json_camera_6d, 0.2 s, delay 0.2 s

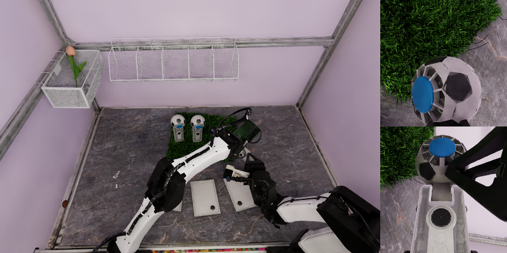R 241 137 879, -3 -61 79, 2 -79 -61, 47. L 189 78 913, 18 5 98, 56 -83 -6, 18. Camera 878, -1 -64 -77
{"right": {"position": [0.241, 0.137, 0.879], "rotation": [-0.999, 0.001, -0.034, 0.020, -0.789, -0.614], "gripper": 0.047}, "left": {"position": [0.189, 0.078, 0.913], "rotation": [-0.808, -0.562, 0.178, 0.561, -0.826, -0.060], "gripper": 0.018}}

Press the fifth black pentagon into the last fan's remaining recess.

{"right": {"position": [0.241, 0.136, 0.879], "rotation": [-0.999, 0.003, -0.043, 0.024, -0.787, -0.616], "gripper": 0.001}, "left": {"position": [0.190, 0.078, 0.911], "rotation": [-0.814, -0.558, 0.163, 0.556, -0.829, -0.062], "gripper": 0.012}}
